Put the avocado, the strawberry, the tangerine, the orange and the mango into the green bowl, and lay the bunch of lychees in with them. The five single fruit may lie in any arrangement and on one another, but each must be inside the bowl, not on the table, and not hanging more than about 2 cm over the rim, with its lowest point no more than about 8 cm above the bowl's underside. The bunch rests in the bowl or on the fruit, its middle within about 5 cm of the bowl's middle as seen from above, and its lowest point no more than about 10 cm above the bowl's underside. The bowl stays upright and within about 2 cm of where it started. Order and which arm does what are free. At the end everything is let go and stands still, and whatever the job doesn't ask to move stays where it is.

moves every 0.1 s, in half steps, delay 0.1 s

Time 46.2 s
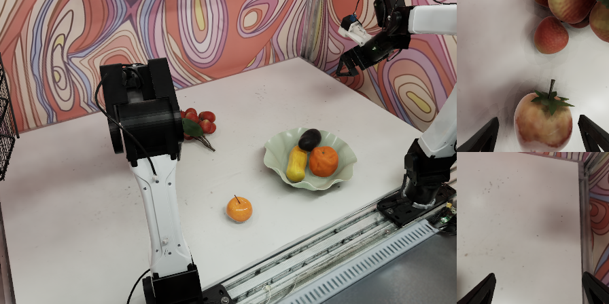C540 R587627492467576556580491560094 L457660431506590544600496493084

L506510505498498501495
L505506504498498501492
L504504505500498503492
L502504503498498501492
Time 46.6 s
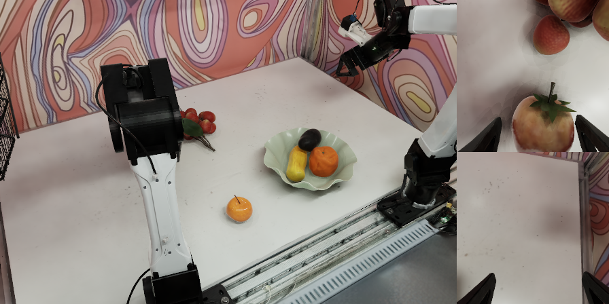C540 R587627492467576556580491560094 L458661431506590544600496493075

L502504503498498501492
L501504502498498501492
L500500503500498503492
L500498503501498502492
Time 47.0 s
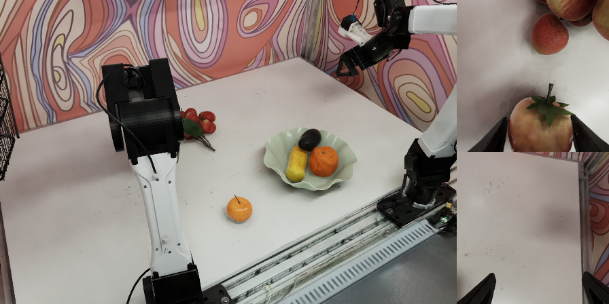C540 R587627492467576556580491560094 L458662431506590543600496493064

L497498502501498502492
L498498501501500502492
L498498501500500500492
L498498501500500500492
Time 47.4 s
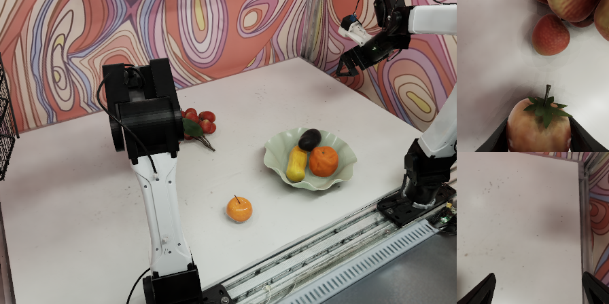C540 R587627492467576556580491560094 L458662431505590543600497494056

L500498500500500500495
L500498500500500500506
hold
hold
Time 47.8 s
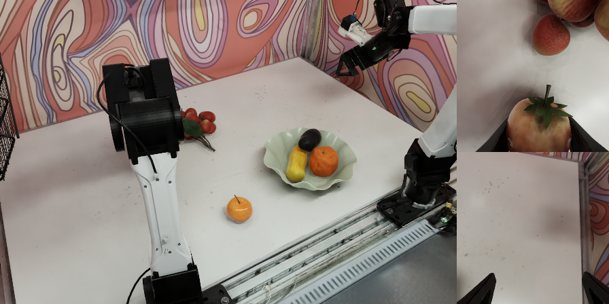C540 R587627492467576556580491560094 L458662431505590543600497494055

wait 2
L499466491
L497434480
L517398465497500500500
L538364457
L559376462500500500500
L578410461
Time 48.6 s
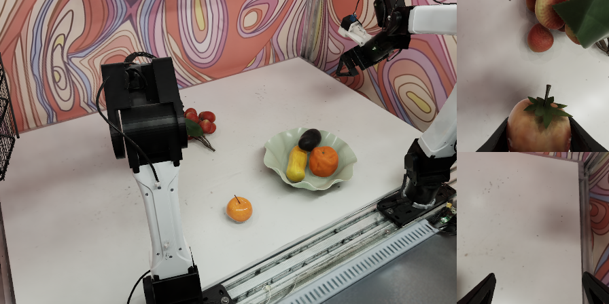C540 R587627492467576556580491560094 L461649428505590543600497494055

L583446461490498497500
L557472466489496498500
L555472470492494499500
L559464476497494500500
